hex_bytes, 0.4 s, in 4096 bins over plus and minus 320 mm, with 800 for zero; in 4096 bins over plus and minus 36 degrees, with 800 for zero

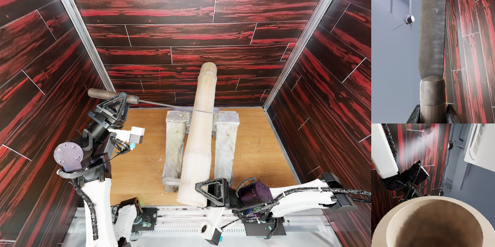R 12 435 121, -85 -53 4, 52 -84 -13, 76. L -180 296 335, 59 -45 67, -5 81 59, 25. Camera 878, -1 78 63, 100 1 0

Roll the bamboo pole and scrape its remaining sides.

8028078006567FB8009A183589A7CA8087FC809FFF
